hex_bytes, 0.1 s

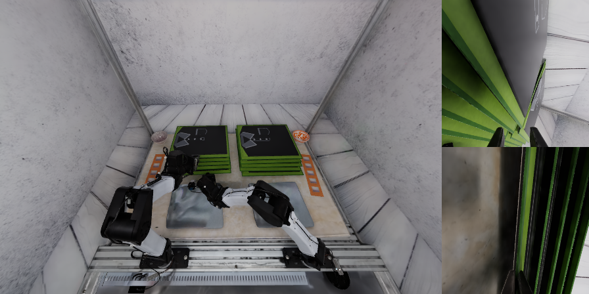R -82 765 452, -21 40 89, -9 -92 39, 5. L -135 671 499, 43 44 78, 16 -89 42, 22. Camera 801, 0 75 66, 100 1 0

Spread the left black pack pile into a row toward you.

80B8058057FB80F810FFF800800800800800800C6A
